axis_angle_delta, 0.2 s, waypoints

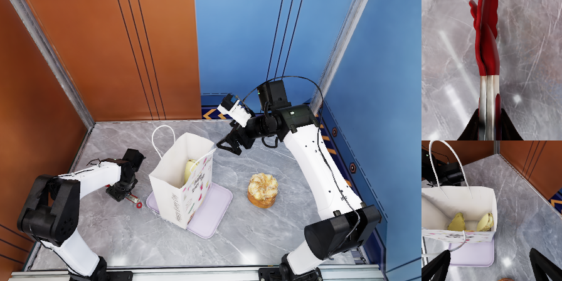R 334 -111 347, 36 69 -62, 88 -47 -1, 94. L 313 307 46, 20 43 -88, 87 -50 -5, 19. Camera -141 -59 863, 66 0 -75, -2 -100 -1

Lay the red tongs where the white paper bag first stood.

right position: 0.0 0.0 0.0; rotation: -0.22 -0.40 0.89 0.2; gripper: 9.4
left position: 7.0 -1.3 0.5; rotation: -0.22 0.01 -0.98 21.7; gripper: 0.0
